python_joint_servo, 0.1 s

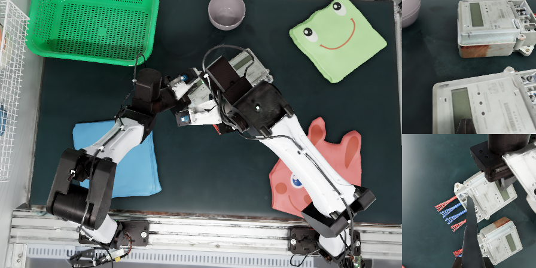R joints 43 124 135 -84 -2 -62, 336 23 218, 18 21 -96, 94 25 23, 18. L joints -16 112 56 15 31 26, 429 97 63, 48 -67 -56, -82 -58 -2, 0. Camera 175 59 940, 13 1 -99, 4 -100 0
right.servo_j([0.749, 2.171, 2.353, -1.464, -0.028, -1.077])
right.gripper.move(0.018)
left.servo_j([-0.272, 1.949, 0.970, 0.265, 0.539, 0.448])
left.gripper.move(0.000)

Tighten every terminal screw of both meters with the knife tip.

right.servo_j([0.747, 2.164, 2.338, -1.462, -0.029, -1.077])
right.gripper.move(0.000)
left.servo_j([-0.273, 1.956, 0.971, 0.230, 0.534, 0.452])
